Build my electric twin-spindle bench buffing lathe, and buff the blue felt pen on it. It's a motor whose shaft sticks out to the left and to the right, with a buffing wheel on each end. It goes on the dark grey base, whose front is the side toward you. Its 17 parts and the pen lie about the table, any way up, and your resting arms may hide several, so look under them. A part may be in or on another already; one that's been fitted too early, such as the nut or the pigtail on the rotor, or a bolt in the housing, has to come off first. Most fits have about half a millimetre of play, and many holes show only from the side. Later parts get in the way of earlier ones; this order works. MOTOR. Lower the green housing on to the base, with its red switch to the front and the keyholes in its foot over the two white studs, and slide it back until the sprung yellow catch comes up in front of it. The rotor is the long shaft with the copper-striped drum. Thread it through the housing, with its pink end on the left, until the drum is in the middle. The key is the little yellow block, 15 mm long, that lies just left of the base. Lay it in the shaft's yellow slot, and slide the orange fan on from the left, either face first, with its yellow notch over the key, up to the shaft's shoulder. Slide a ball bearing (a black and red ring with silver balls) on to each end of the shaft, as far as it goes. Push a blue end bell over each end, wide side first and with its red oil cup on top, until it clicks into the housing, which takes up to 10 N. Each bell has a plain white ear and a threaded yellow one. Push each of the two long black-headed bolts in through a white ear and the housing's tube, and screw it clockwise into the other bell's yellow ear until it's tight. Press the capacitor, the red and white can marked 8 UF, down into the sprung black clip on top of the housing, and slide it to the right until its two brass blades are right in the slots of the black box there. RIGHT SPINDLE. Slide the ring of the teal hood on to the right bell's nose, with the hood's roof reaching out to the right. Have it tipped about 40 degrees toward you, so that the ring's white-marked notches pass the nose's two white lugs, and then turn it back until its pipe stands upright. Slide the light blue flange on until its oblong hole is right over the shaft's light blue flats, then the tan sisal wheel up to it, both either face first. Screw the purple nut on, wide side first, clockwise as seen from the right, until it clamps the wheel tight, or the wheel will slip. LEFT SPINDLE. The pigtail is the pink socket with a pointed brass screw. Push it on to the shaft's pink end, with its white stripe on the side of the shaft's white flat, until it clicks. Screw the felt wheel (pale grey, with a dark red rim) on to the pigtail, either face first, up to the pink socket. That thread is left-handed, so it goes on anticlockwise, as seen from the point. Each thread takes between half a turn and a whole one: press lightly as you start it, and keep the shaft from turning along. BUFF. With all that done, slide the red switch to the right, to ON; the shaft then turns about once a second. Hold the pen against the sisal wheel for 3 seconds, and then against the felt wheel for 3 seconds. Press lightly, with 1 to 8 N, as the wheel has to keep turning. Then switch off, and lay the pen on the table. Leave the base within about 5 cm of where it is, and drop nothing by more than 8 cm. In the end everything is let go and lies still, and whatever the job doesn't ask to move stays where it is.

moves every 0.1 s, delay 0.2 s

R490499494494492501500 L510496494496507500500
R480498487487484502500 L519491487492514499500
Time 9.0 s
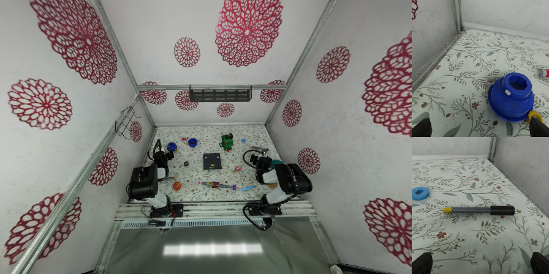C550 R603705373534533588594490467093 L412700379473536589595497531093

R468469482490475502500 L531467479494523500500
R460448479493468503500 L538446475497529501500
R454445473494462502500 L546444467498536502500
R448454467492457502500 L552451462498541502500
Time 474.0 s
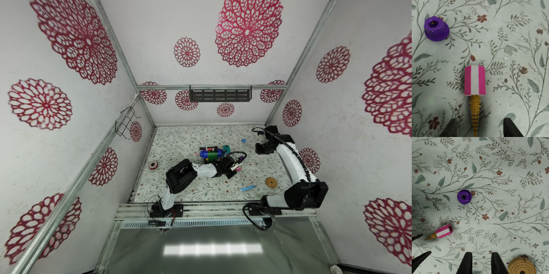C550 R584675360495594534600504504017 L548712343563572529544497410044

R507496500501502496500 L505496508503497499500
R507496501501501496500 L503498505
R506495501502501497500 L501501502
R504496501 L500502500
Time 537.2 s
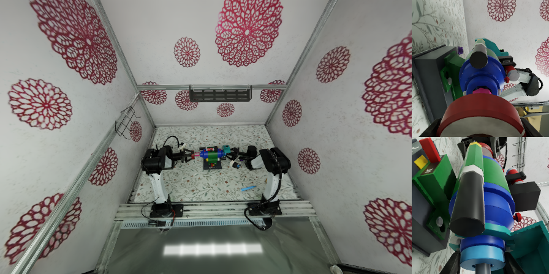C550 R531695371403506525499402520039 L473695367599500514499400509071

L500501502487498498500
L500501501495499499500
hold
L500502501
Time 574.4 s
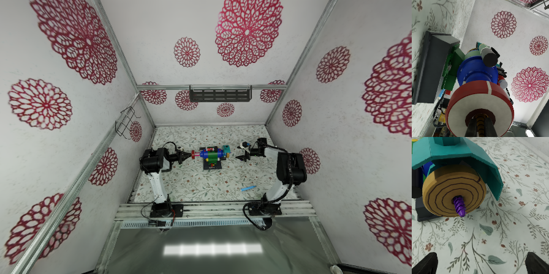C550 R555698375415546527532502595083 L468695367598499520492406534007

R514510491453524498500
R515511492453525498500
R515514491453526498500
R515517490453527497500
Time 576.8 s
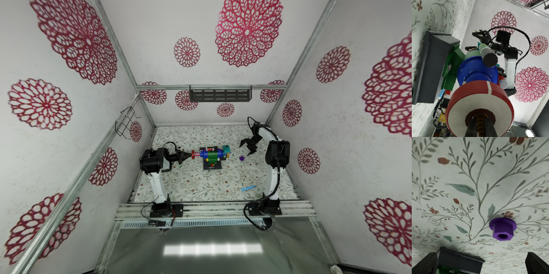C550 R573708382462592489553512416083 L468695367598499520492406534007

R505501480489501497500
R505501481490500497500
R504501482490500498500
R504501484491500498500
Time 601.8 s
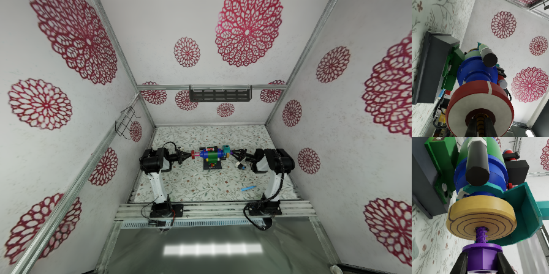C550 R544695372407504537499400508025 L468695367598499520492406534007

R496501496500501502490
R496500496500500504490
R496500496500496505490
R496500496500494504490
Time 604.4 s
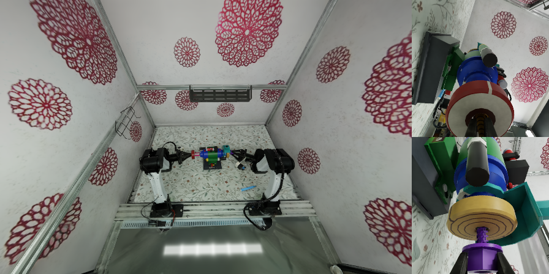C550 R544695372408503538501400510025 L468695367598499520492406534007

R505499499
R506499502
R505499503
R504500502
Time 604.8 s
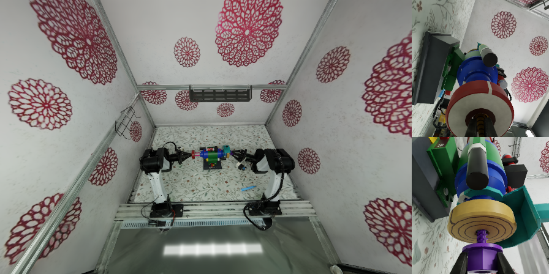C550 R544695371406503535501400510025 L468695367598499520492406534007

R503500502
R502500502
R502500502
R502500503
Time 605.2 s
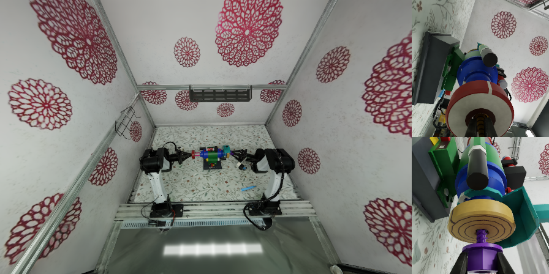C550 R545695371406503534500400509025 L468695367598499520492406534007

R501500503
R501499503
R501499503
R501499502
R501499502
R501499502
R497499502
R493499502500503500490
R490499501
R488499499
R486499496
R483499493500498500490
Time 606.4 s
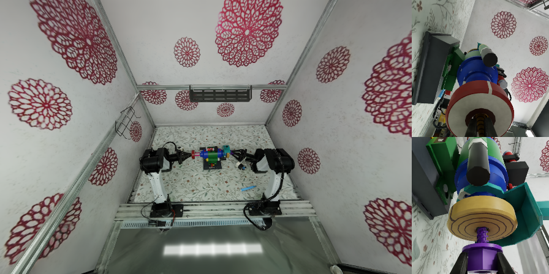C550 R544695372407503537500400509025 L468695367598499520492406534007

R483500493
R484500493499497500490
R484500493499497500490
R484500493499497500490
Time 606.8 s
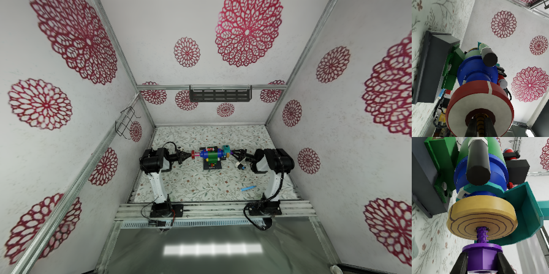C550 R544695372408503539500400508025 L468695367598499519492406534007

R484500493499497500490
R484500493499497500490
R484500493499497500490
R484499493499497500490
R484500493499497500490
R484500493499497500490
R484500493499497500490
R484500493499497500490
R484500493499497500490
R486500493499497500490
R489499493499497500490
R491499493499497500490
R492499493499496500490
R494499493499496500490
R495500493499497500490
R497499494499497500490
R499499495
R497499494499497500490
R494499494499497500490
R493499494499497500490
R495499494499497500490
R495499494499497500490
R495499494499497500490
R494499494499497500490
R494499494499497500490
R495499495499497500490
R495499495499497500490
R495499495499497500490
R495499495
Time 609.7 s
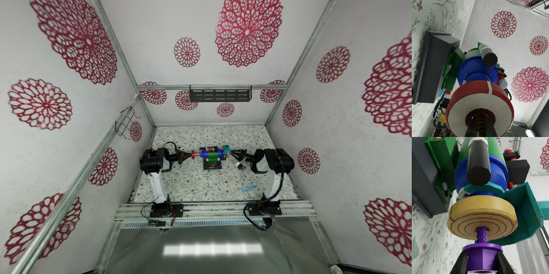C550 R544695372408503538500400508025 L468695367598499520492406534007

R495499495
R496499495
R496499495
R496499496
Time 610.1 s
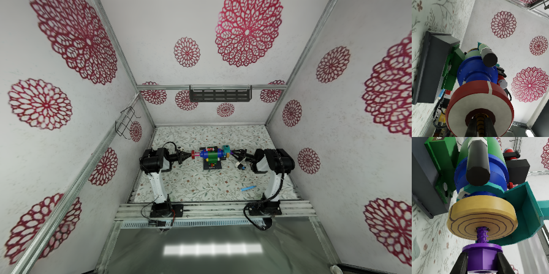C550 R544695372408503538500400509025 L468695367598499520492406534007

R496499496
R496499496
R497499496
R497499496
R496499496
R497499497
R497499496
R497499497
R497499496
R496499496501496500490
R497499497501494500490
R497499497501495498490
R496499496501497497490
R496499496500499498490
R496500496500501500490
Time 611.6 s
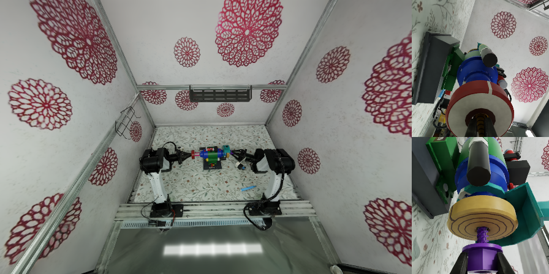C550 R544695372407505538499400509025 L468695367598499520492406534007

R497500497501501503490
R497499497501500505490
R496500498501497505490
R497499498501495504490
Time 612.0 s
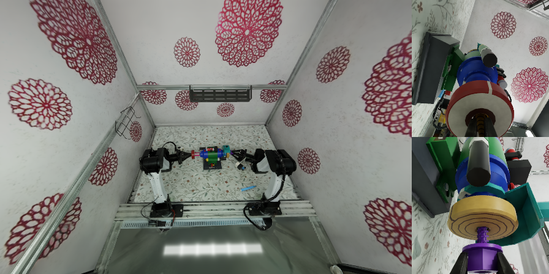C550 R544695372408504540499400510025 L468695367598499520492406534007

R497499497501495501490
R496499497501496499490
R496499497501496499490
R496499497501496499490
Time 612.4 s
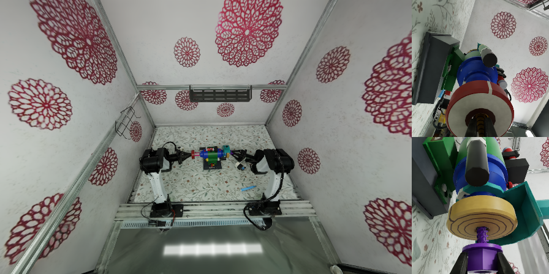C550 R544695372408503540501400510025 L468695367598499520492406534007

R496499497501496500490
R496499497501496500490
R496499497501496500490
R496499497501496500490
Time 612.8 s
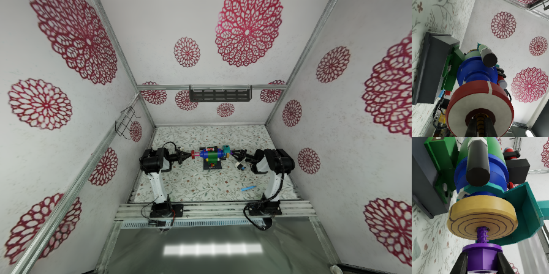C550 R544695372408503540500400509025 L468695367598499520492406534007

R496499497501496500490
R496499497501496500490
R496499497500496500490
R496499497500496500490
R496499497500496500490
R496499497501496500490
R496499497501496500490
R501499498501496500490
R506499499501496500490
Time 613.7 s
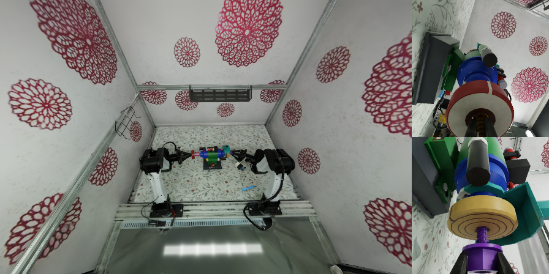C550 R544695372408504540500400509025 L468695367598499520492406534007

R506499499501496500490
R505499499501497500490
R506499501
R507499502
R507499502
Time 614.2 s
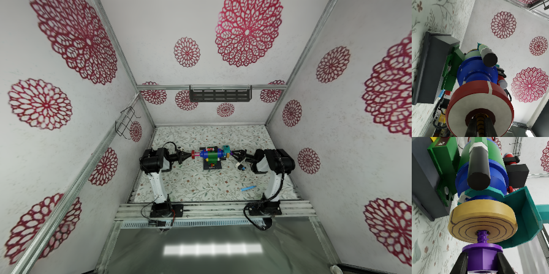C550 R544695371407503537500400509025 L468695367598499520492406534007

R506499502
R506499502
R506499503
R505499503
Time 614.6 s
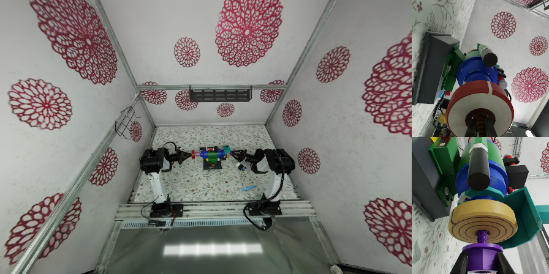C550 R544695371407503536500400509025 L468695367598499520492406534007

R503499502
R503500502
R502500503
R502500504
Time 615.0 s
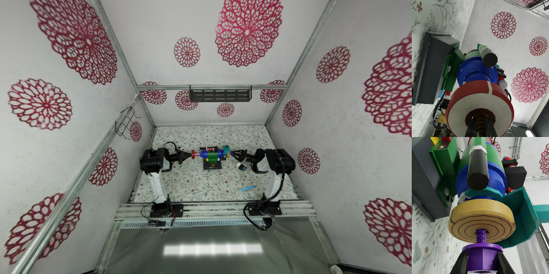C550 R545695370406503534500400509025 L468695367598499520492406534007

R501500504
R501500504
R501500504
R501500504
R501501503
R502501503
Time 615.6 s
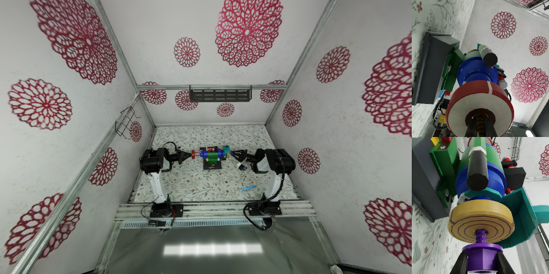C550 R545695370406503534500400508025 L468695367598499520492406534007

R501501503
R501502502
R500502501
hold
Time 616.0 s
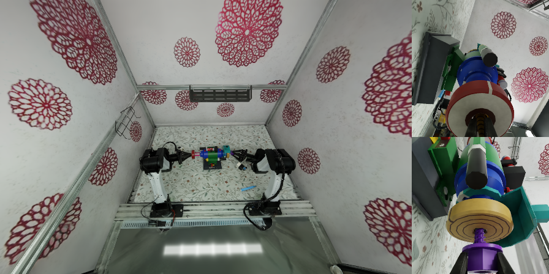C550 R545695371406503535500400507025 L468695367598499520492406534007

hold
hold
hold
R497502498
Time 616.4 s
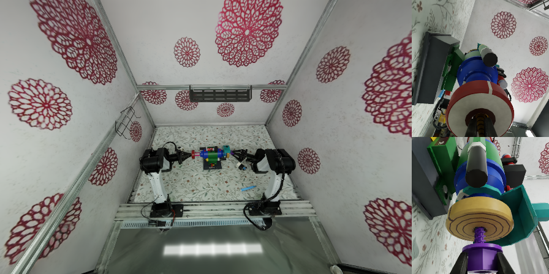C550 R545695371407503536500400507025 L468695367598499520492406534007

R493502497
R490501497
R487501496
R486502495
R484501493498498501490
R484501492498497501490
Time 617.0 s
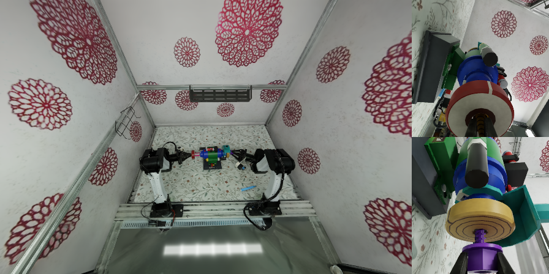C550 R544695372408503538500400507025 L468695367598499519492406534007

R485501492498496501490
R485501492498496501490
R484502492498495501490
R484501492498495500490
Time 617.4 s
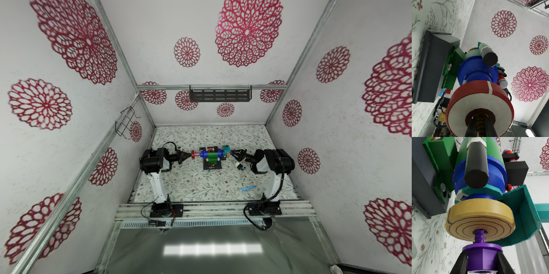C550 R544695372408503539500400507025 L468695367598499519492406534007

R485501492499495500490
R485502492498495500490
R484501492498495500490
R484501492498495500490
